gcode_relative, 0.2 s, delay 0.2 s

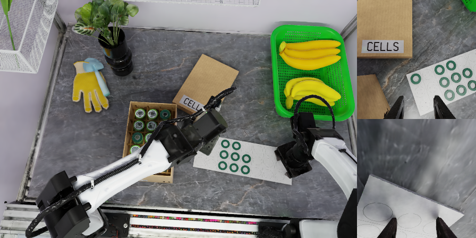R 215 -297 18, -10 0 -99, -91 -41 9, 50. L 280 -15 153, 46 -29 -84, -47 -88 5, 37. Camera 43 53 901, 34 2 -94, 6 -100 0

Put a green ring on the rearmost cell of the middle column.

T1 G91 G1 X0.0 Y0.0 Z0.0 A0.0 B0.0 C0.0 S49.8
T2 G91 G1 X-3.6 Y3.8 Z-35.6 A2.1 B2.0 C1.5 S38.0
